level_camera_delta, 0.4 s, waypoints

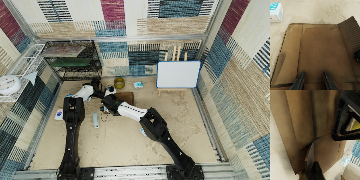R -142 863 522, -2 80 60, -3 -60 80, 0. L -182 876 603, 82 57 3, 4 0 -100, 28. Camera 901, -2 79 62, 100 3 0

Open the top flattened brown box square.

R501502496498499499500 L500500500499499501500
